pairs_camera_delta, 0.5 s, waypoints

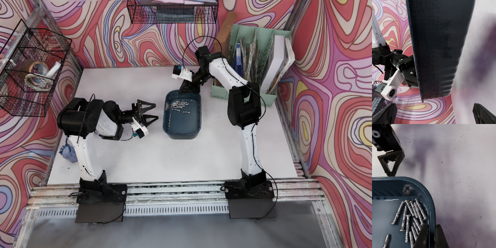R -20 -156 950, -70 40 59, 4 -81 59, 7. L -146 -54 918, 98 -18 10, 1 53 85, 93. Camera 882, -1 -51 -86

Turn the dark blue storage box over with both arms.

R: position x=+0 y=+1 z=+1 rotation rx=-0.2 ry=+0.1 rz=+0.0 grip=-7 | L: position x=+68 y=+12 z=-3 rotation rx=-0.6 ry=+4.7 rz=+8.6
